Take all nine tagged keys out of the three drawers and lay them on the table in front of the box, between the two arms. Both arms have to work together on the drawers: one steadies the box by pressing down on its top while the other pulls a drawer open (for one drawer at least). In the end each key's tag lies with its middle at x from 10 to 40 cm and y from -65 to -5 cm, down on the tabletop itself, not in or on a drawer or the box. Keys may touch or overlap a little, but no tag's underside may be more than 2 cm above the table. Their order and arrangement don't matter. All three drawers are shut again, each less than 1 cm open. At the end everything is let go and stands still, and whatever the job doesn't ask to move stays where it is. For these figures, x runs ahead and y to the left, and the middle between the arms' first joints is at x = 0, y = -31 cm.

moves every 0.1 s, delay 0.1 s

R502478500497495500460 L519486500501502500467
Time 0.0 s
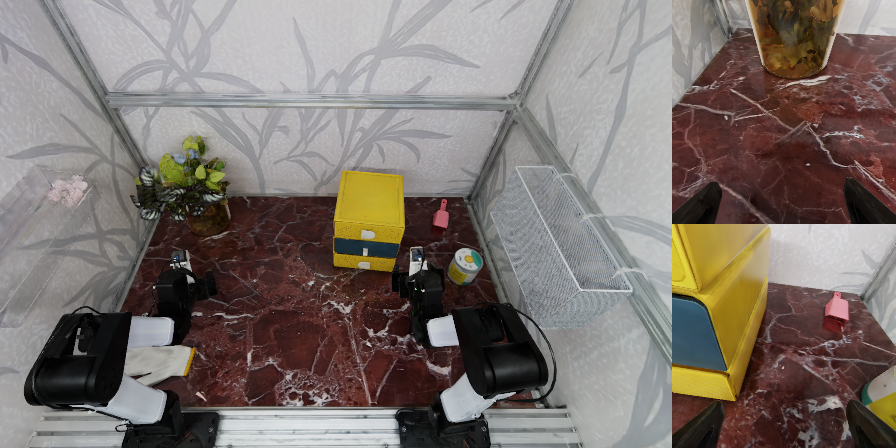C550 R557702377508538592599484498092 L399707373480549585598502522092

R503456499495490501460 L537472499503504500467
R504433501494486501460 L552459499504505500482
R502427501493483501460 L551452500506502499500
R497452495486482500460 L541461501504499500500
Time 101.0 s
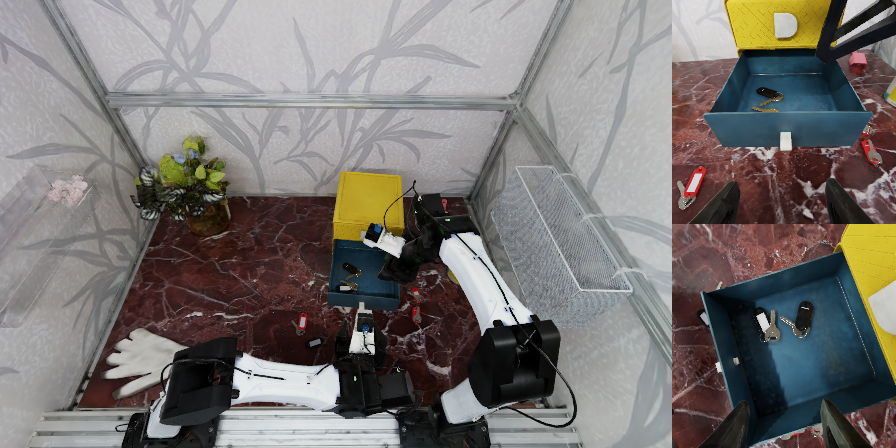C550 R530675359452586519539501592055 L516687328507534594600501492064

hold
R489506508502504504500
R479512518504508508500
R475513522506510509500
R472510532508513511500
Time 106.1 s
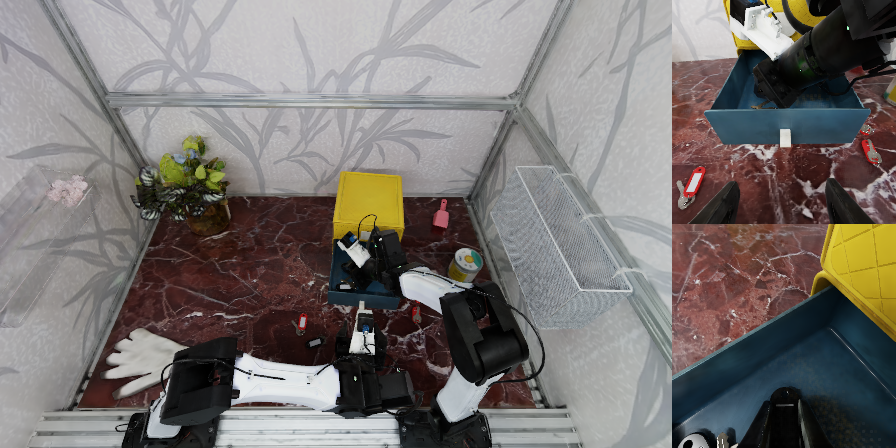C550 R508701376442566547563500578021 L516687328507534594600501492064

R511450492497498496495
R513428491499498497506
R512412493502497499500
R519432482502496500500
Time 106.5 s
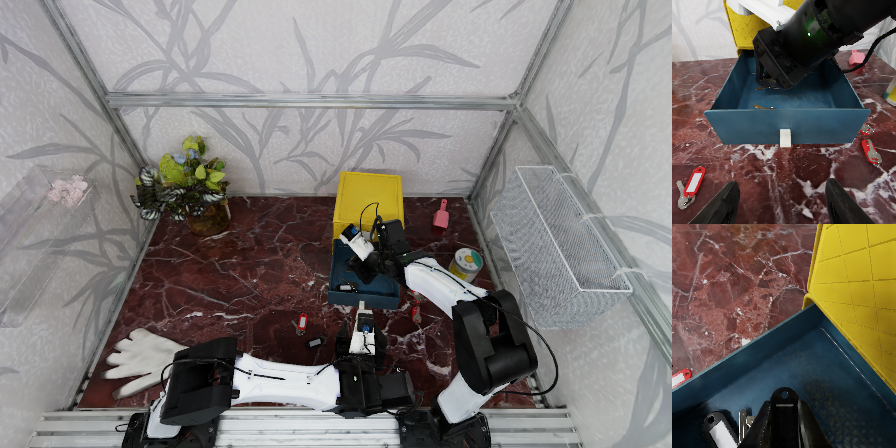C550 R511686375444569545563500578020 L516687328507534594600501492064

R527460468500495500500
R533484458497495500500
R523492465497495500500
R520491467500494501500
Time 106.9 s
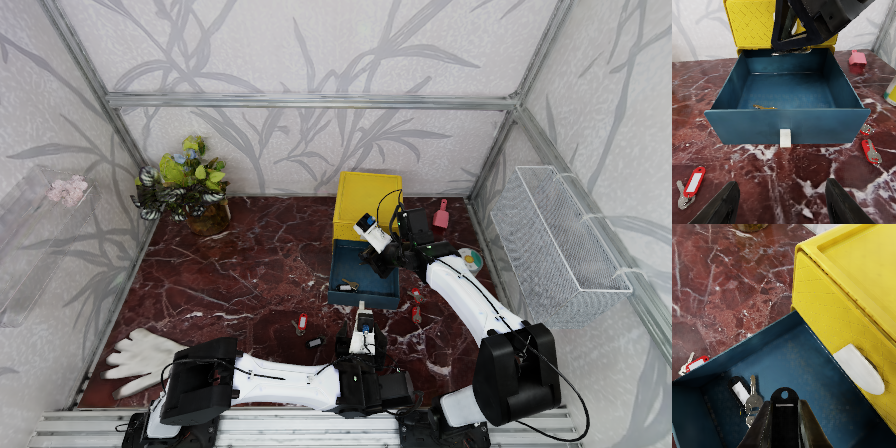C550 R521678367445571544562500578020 L516687328507534594600501492064

R521489467502493502500
R528488463502493503500
R520485471503493503500
R518486470503492503500
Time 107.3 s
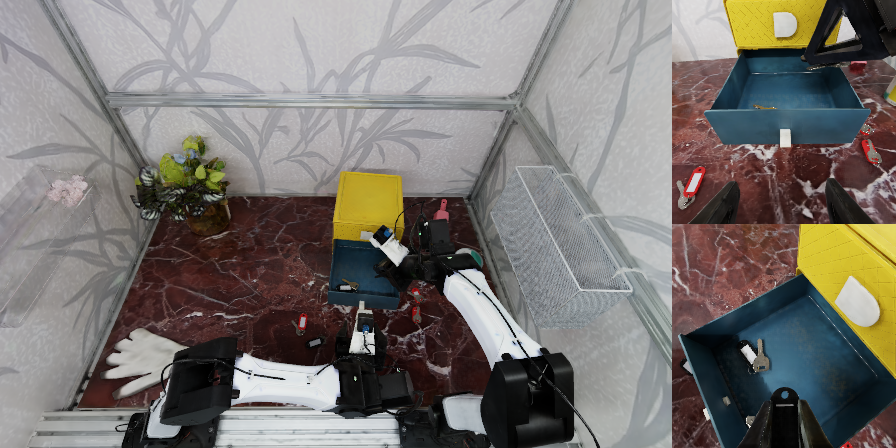C550 R530678360444571543561501579020 L516687328507534594600501492064

R519489466502491503500
R525491460502492503500
R518489467502493503500
R515490465502491503500
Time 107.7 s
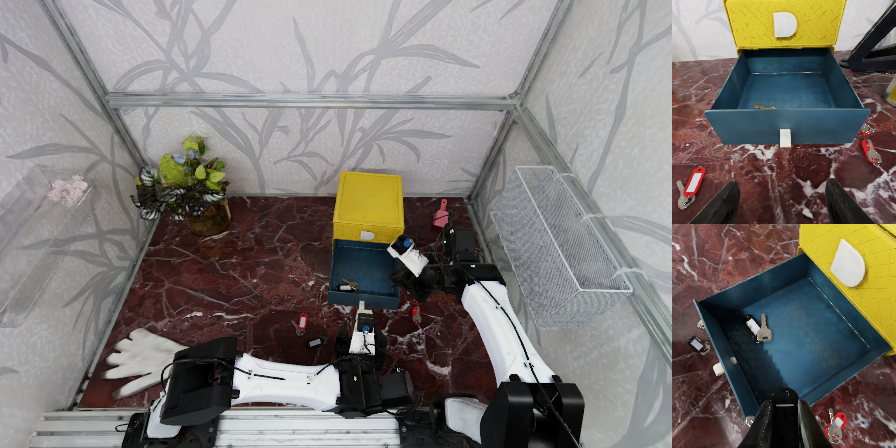C550 R540677352443570542559500580020 L516687328507534594600501492064

R516491464502491503500
R522493460502491503500
R514492465502492503500
R509502466502490504500
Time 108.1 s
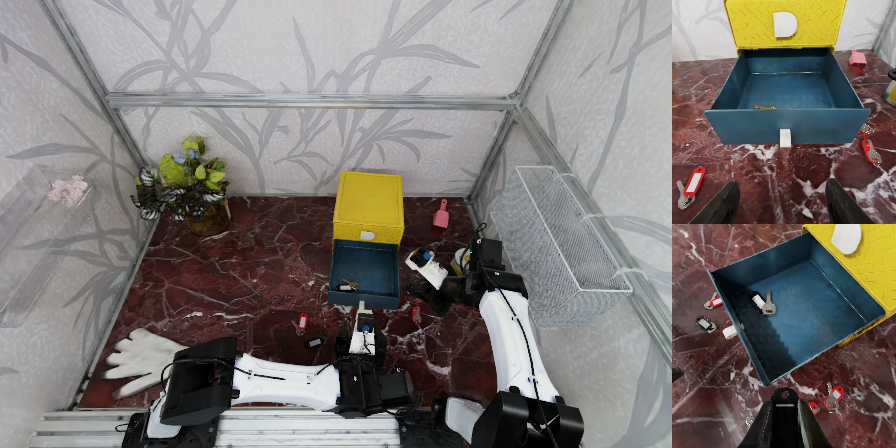C550 R549678344442571541557500582020 L516687328507534594600501492064

R507511467502489505500
R511519466502490505500
R505526475503490504500
R497531484504490504500
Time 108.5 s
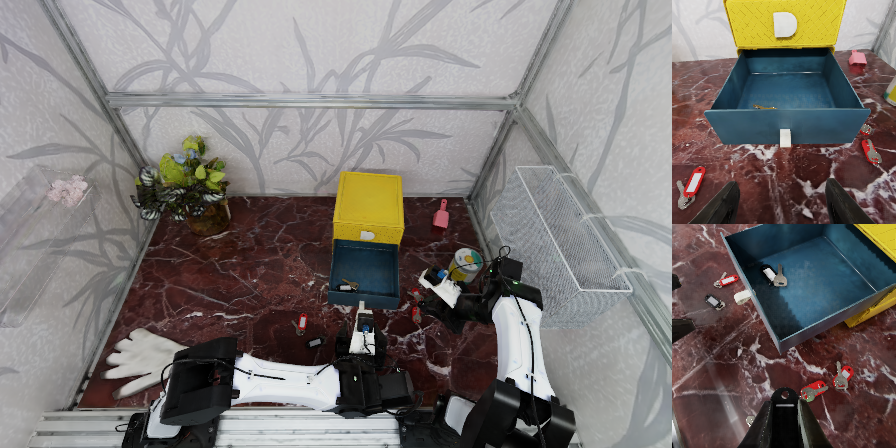C550 R555686336439570537553502585020 L516687328507534594600501492064

R493534491504491504500
R495522498506493503500
R497521503507495503500
R498524505507496503500
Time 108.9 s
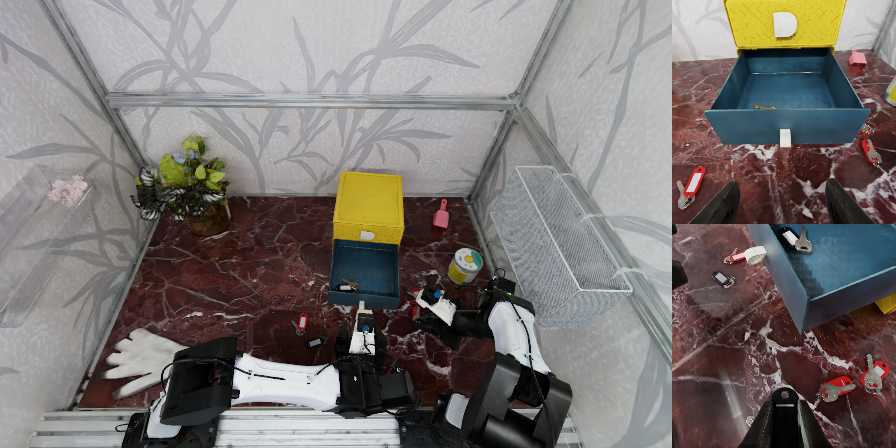C550 R553698333435570531546503589020 L516687328507534594600501492064

R497531503505496503500
R497523504505497503500
R498518506507498502500
R499514507507498502500
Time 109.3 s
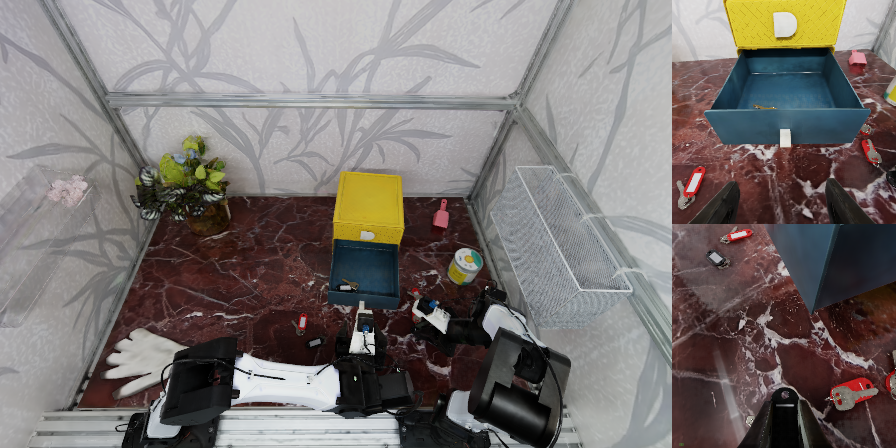C550 R553709332434569529543503590020 L516687328507534594600501492064

R498514505505498502500
R498511504504499503500
R498507504504499503500
R497503503504499503500
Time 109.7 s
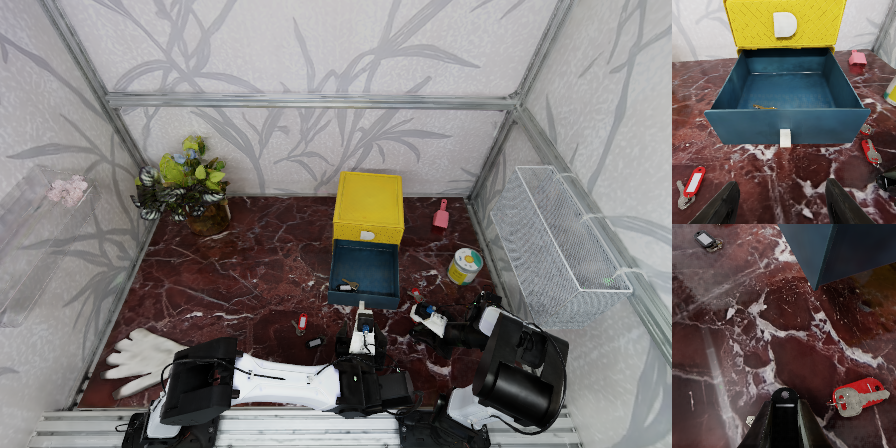C550 R553716333434569529542502591020 L516687328507534594600501492064

R497501503503499503500
R497501502503500503500
R496502501502500504500
R496502500502500504500
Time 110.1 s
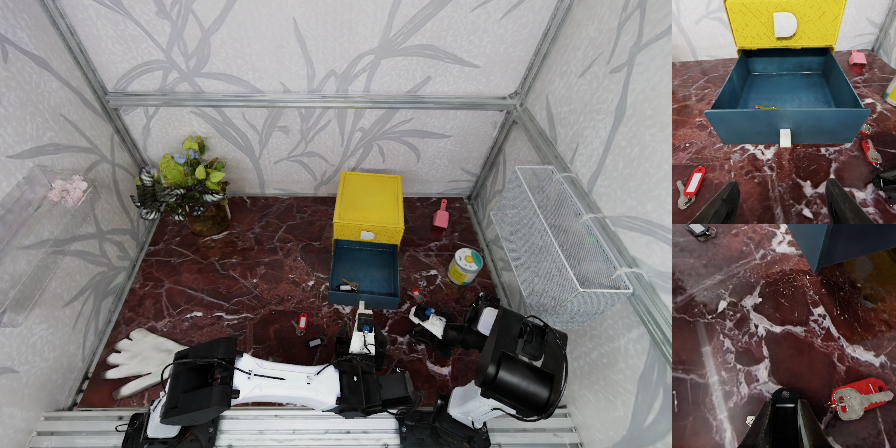C550 R554719333434569530541500591020 L516687328507534594600501492064

R496501500501500504500
R496497501502500504500
R496495501502500504500
R496494500501500504500
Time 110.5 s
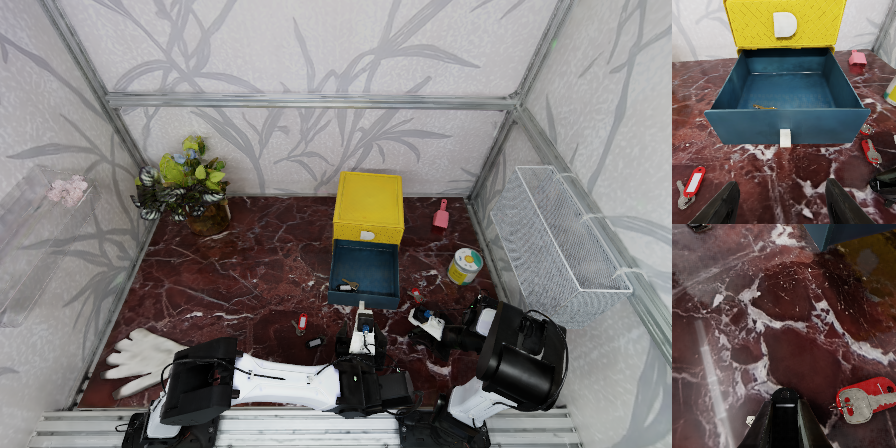C550 R554721334434569530541499591020 L516687328507534594600501492064

R495493499501500505500
R495493499500500505500
R495493499500500505500
R496494498500500504500
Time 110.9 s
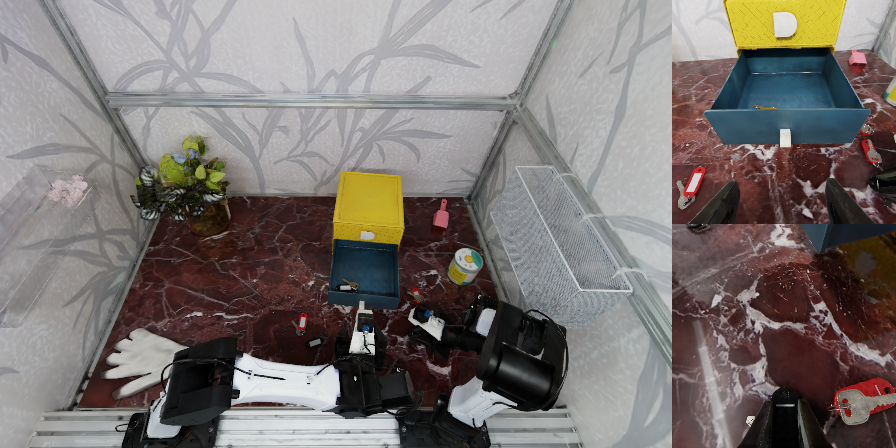C550 R553720334434568531541499591020 L516687328507534594600501492064

R497495498500500503500
R498496499
R499497500
hold
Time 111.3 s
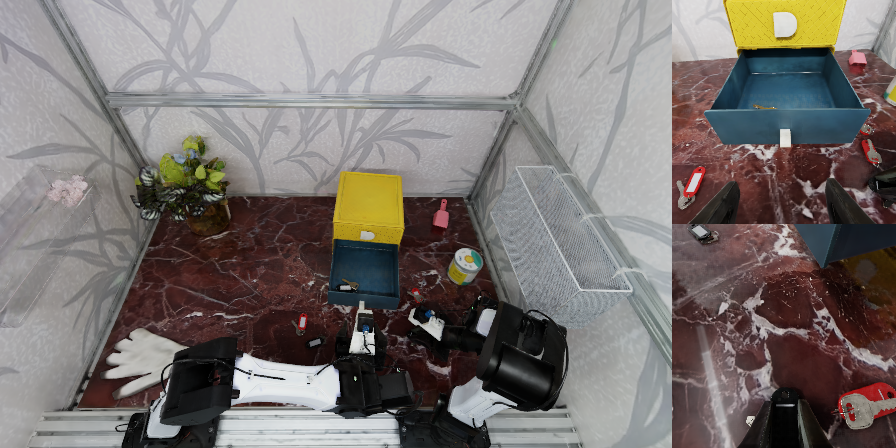C550 R552719333431566530541501591020 L516687328507534594600501492064

hold
R501499502
R501499502
R502499502
R501499502
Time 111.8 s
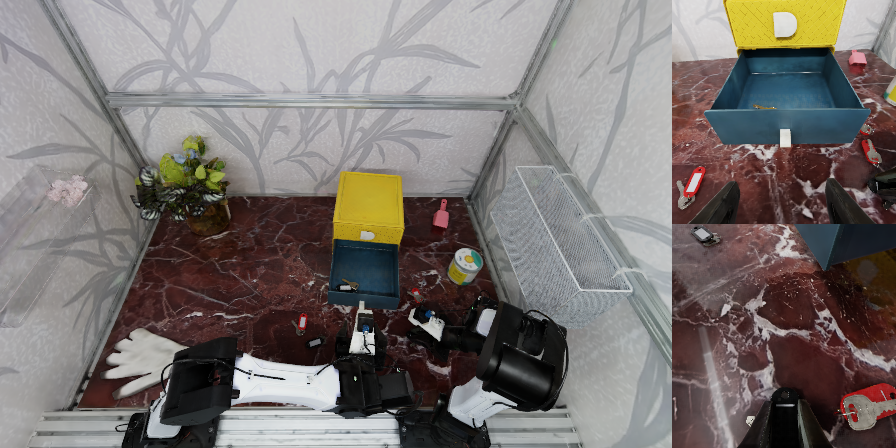C550 R552719333431566530541501591020 L516687328507534594600501492064

hold
hold
hold
hold
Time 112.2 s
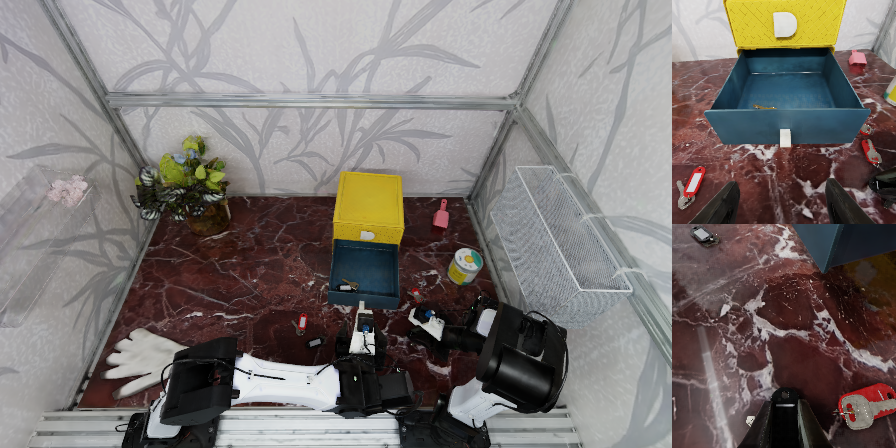C550 R552719333431566531541500591020 L516687328507534594600501492064

hold
R501498501500500500536
R501495500500500500536
R500473500499500499521
R499452498498499499500
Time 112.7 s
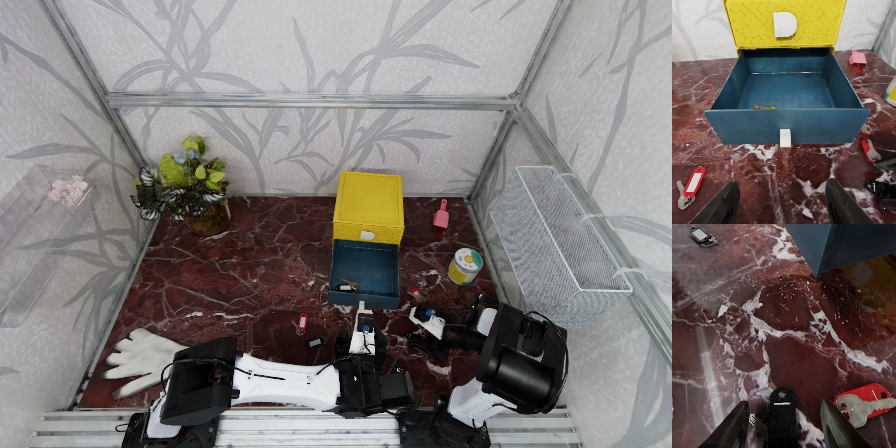C550 R553717334432566531541499591055 L516687328507534594600501492064

R499437497497497497500
R497435491494496497500
R493440484489495498500
R491443480487495498500
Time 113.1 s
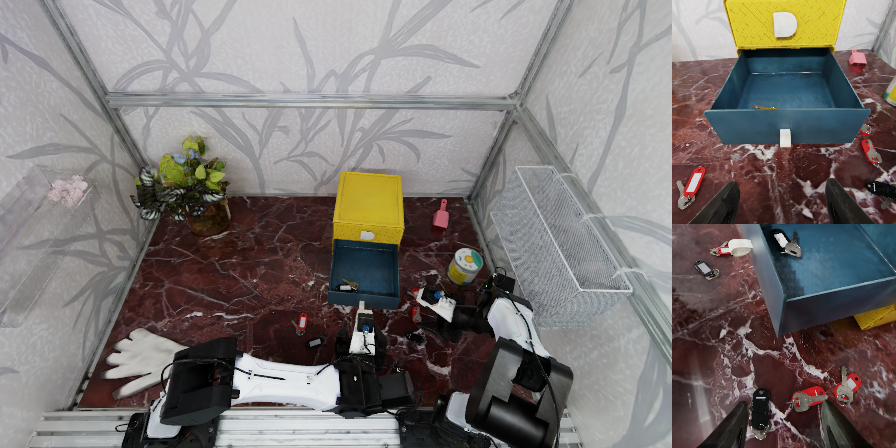C550 R555693339435568535539490592055 L516687328507534594600501492064

R481448487486494496500
R471452494487493495500
R463470501488494495500
R464487506488498495500
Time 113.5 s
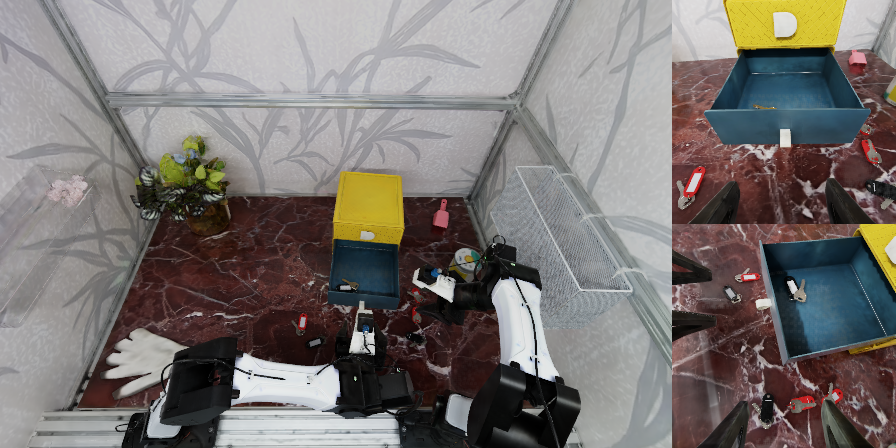C550 R546674340435572526528491596055 L516687328507534594600501492064

R467500511489501495500
R468504519491503494500
R469505527494504494500
R468506531497504493500
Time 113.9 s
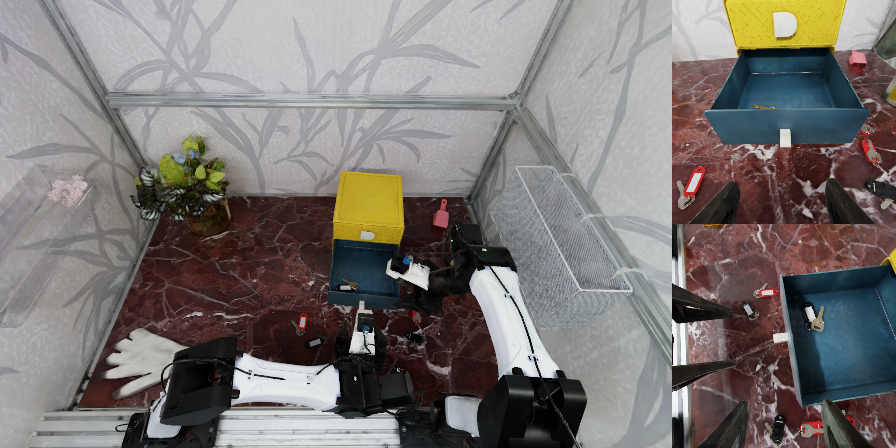C550 R533673341436576515522499597055 L516687328507534594600501492064

R468506533498503493500
R467505534499503494500
R467505535500503494500
R466506534500502494500
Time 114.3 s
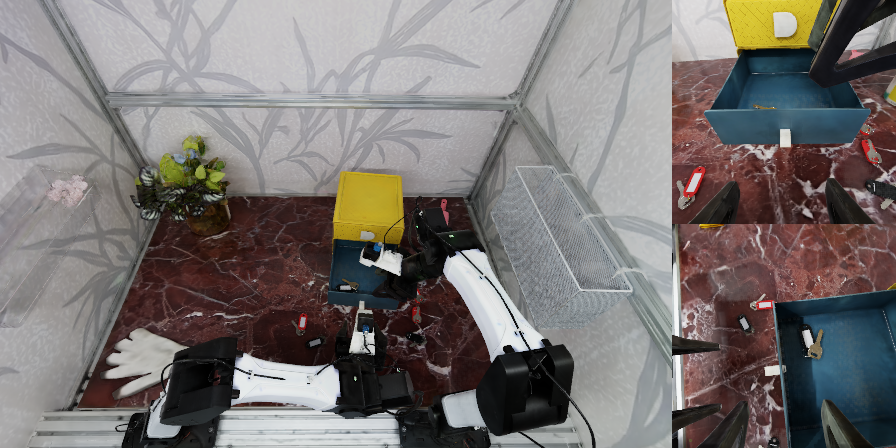C550 R521673348440579511520501598055 L516687328507534594600501492064

R465505534500502494500
R464506534501501494500
R471516529501495493500
R477526523501489492500
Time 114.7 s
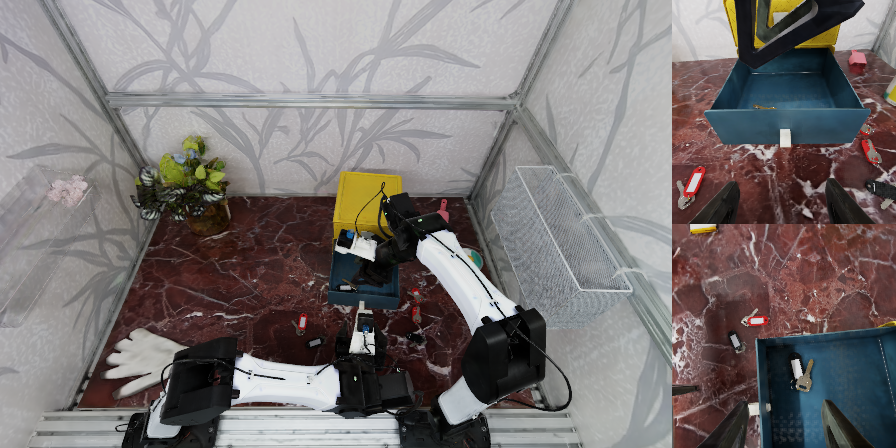C550 R509674356443582508516502599055 L516687328507534594600501492064

R488539516500487491500
R496545509500486492500
R500542504501487493500
R501537503502491495500
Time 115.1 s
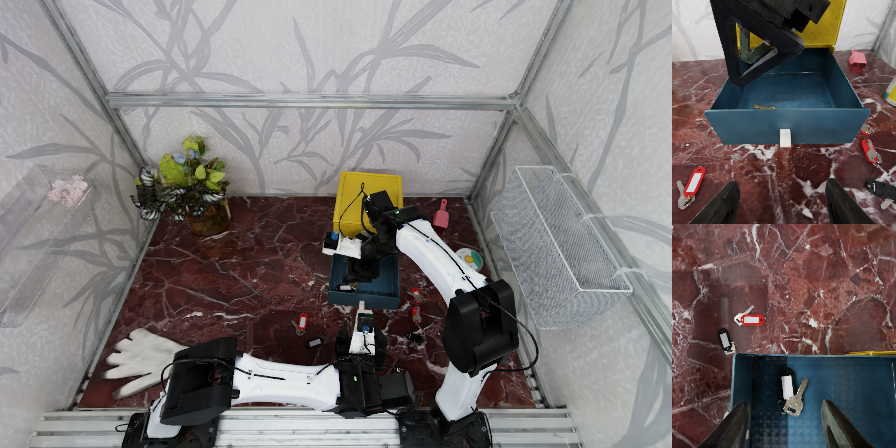C550 R506683359447585500505503600055 L516687328507534594600501492064

R501535503502494496500
R500532503502497497500
R500529505502498497500
R499526505502498497500
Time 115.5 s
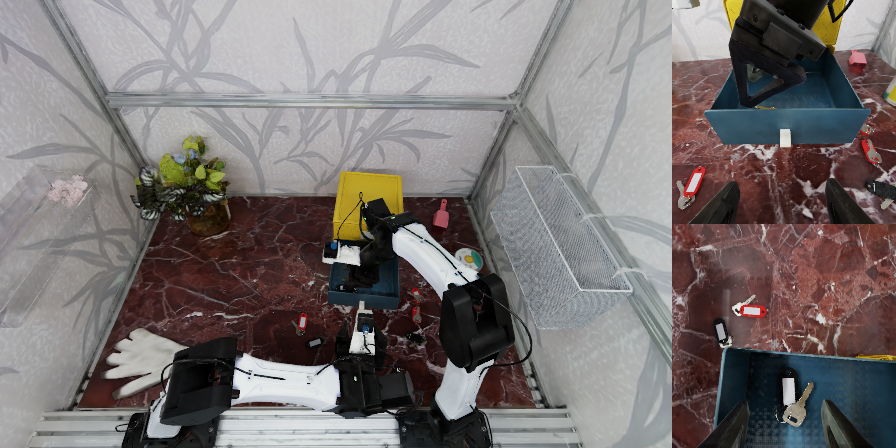C550 R507690358448585498501503600055 L516687328507534594600501492064

R499524506502498497500
R500524504501499497500
R500524503
R500524502
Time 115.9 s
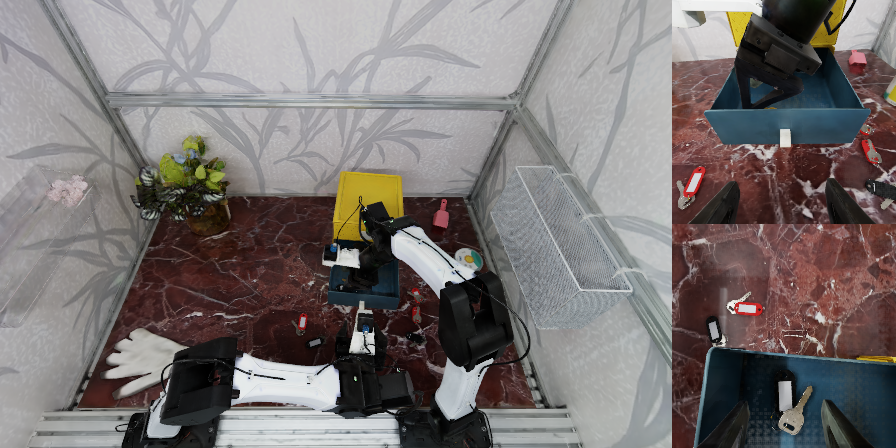C550 R506692359448585499500501600055 L516687328507534594600501492064

R500521503
R500519503
R500517502
R500516501
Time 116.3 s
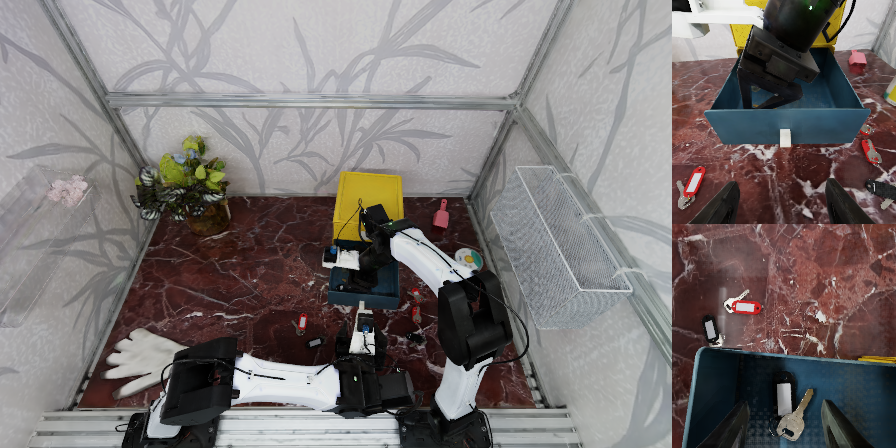C550 R506694360448585500500501600055 L516687328507534594600501492064

R501516501
R501516501
R501514501
R500508500
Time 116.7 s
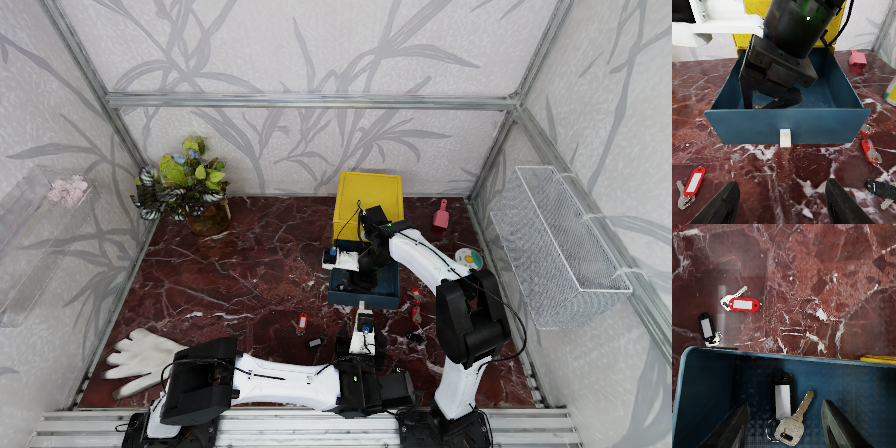C550 R506697360449586499500502600055 L516687328507534594600501492064

R500502501
hold
hold
hold
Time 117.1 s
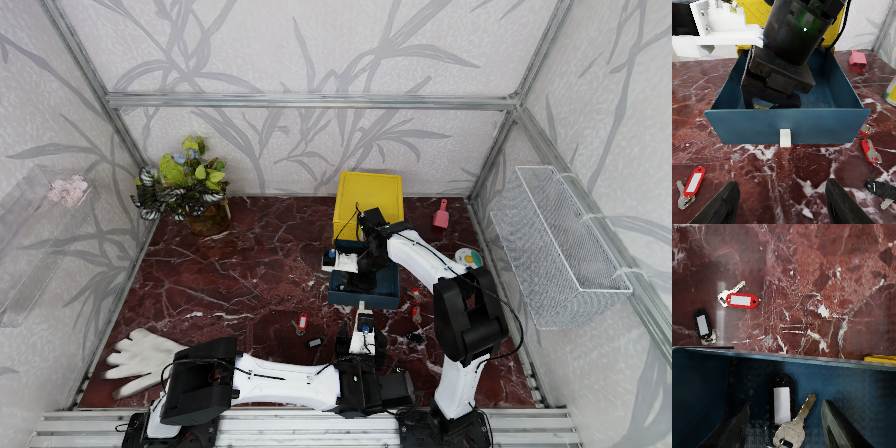C550 R506698360450587499500501600055 L516687328507534594600501492064

hold
R501504500500500501495
R503509500500500501495
R505512499500500501494
R506511500500500501494
R504507502500500501494
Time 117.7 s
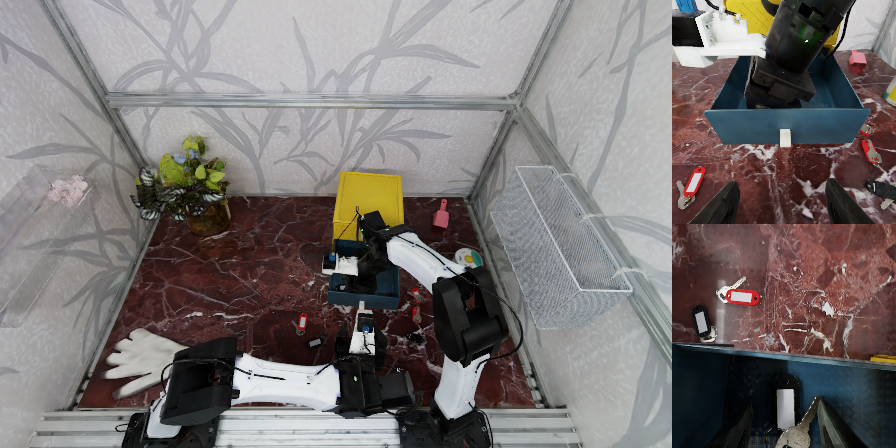C550 R507701359450587498498501600048 L516687328507534594600501492064

R503504502500500501494
R504504501499501501494
R504505500498501500494
R505505499498501500494
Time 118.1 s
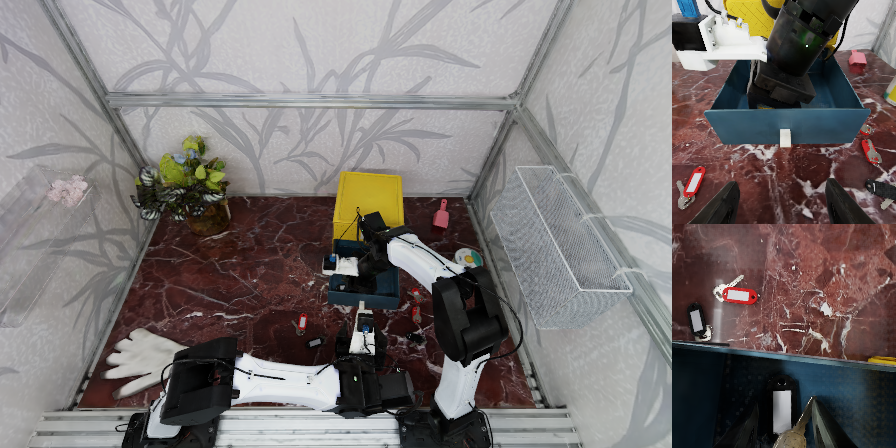C550 R507701360450586500498499600040 L516687328507534594600501492064

R505505498498501500494
R505505498497501500494
R505506497497501500494
R505505496497501500494
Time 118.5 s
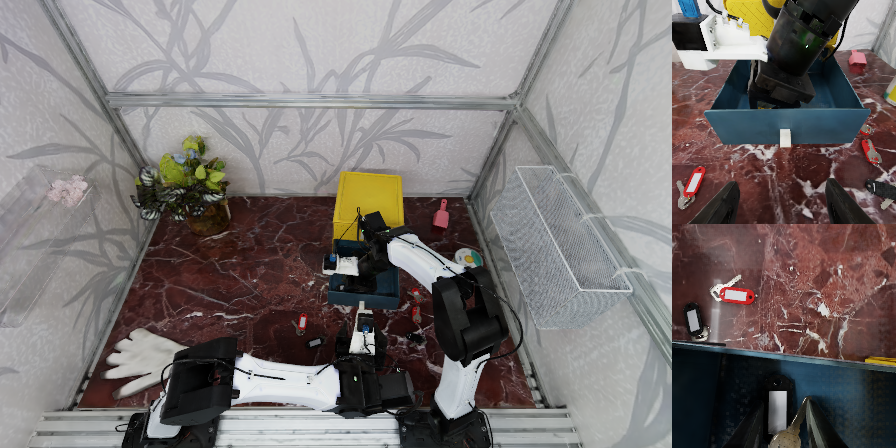C550 R507701360449586500497498600032 L516687328507534594600501492064

R506506497496502500494
R506506497497502499494
R506506497497502498494
R505505497498501497494
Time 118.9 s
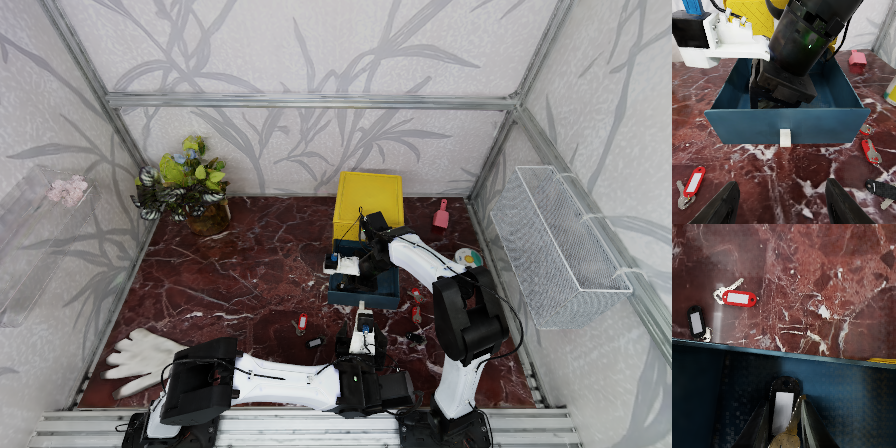C550 R507701360447585499498499600024 L516687328507534594600501492064

R505504498498501497494
R503491499499501497494
R501479499499501497494
R503456501499502497494
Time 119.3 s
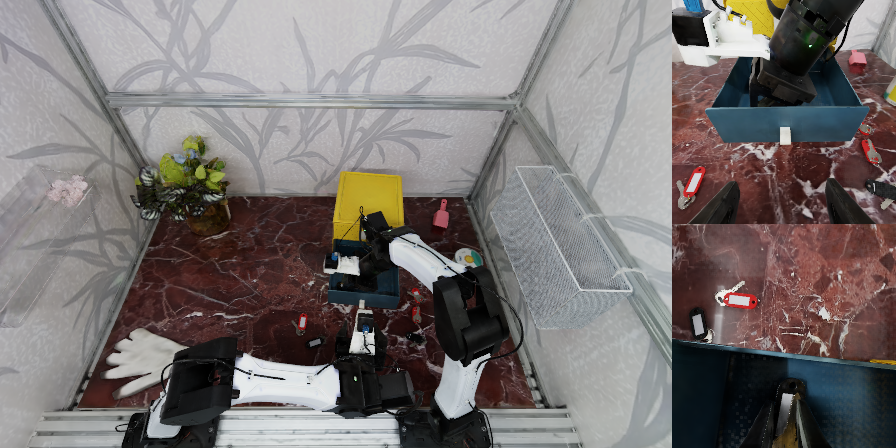C550 R508700359449586498498501600017 L516687328507534594600501492064

R503434505500503500494
R508421512503509507494
R518422512503515512495
R527440495501516512495
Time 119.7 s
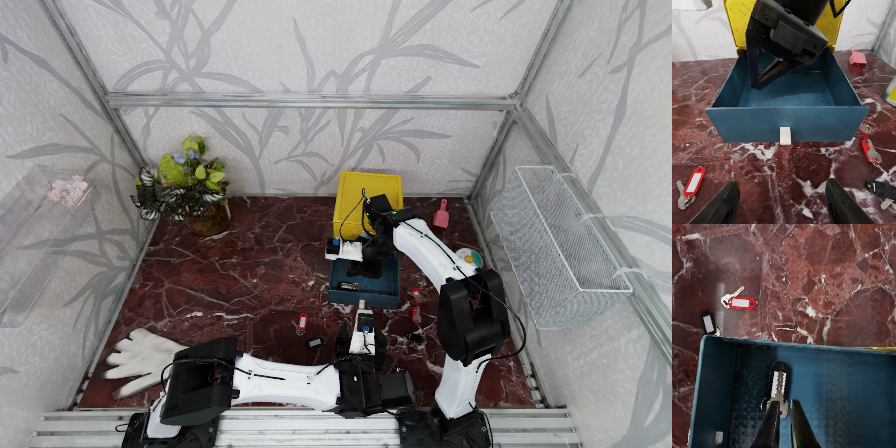C550 R512685364449586502506501600008 L516687328507534594600501492064

R527450481502514511495
R523459473503511510500
R521469468503509508500
R522476469503509507500
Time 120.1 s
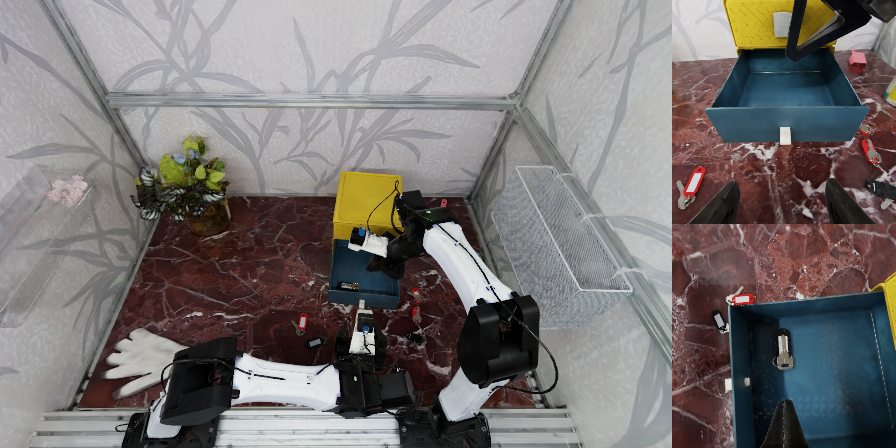C550 R523677357446584510521502598000 L516687328507534594600501492064

R522480468503508506500
R514480477504505506500
R514480478505505506500
R516481476505504505500
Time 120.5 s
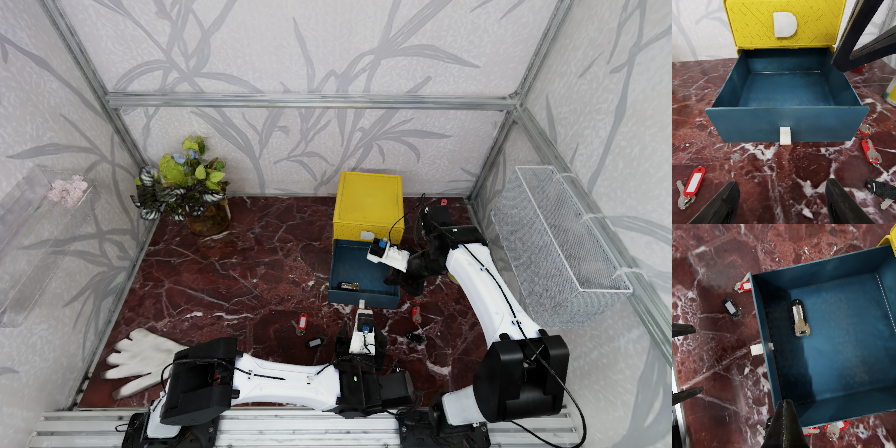C550 R532676348447584514530504595000 L516687328507534594600501492064

R522483469505505505500
R514481476506503505500
R514482475506502505500
R515484474506502504500
